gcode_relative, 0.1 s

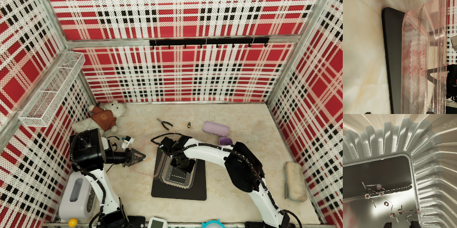R 252 45 30, 10 -8 -99, -40 -91 4, 18. L 295 261 49, 21 -90 -39, -9 -41 91, 47. Camera -148 64 899, 66 5 -75, 5 -100 -3

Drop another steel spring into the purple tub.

T1 G91 G1 X-0.3 Y0.2 Z-3.0 A0.0 B0.0 C0.0 S17.7
T2 G91 G1 X0.0 Y0.0 Z0.0 A0.0 B0.0 C0.0 S47.9
